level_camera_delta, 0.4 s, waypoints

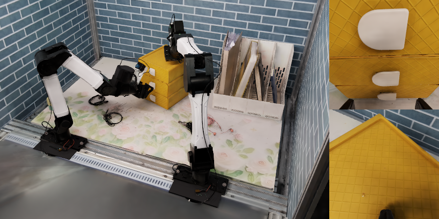R 38 682 1327, -13 66 74, 99 0 17, 0. L -90 788 1234, 58 39 72, 77 4 -64, 63. Camera 919, 0 60 80, 100 0 0

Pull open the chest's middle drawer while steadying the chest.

R501517494493500499500 L513512513501500495501
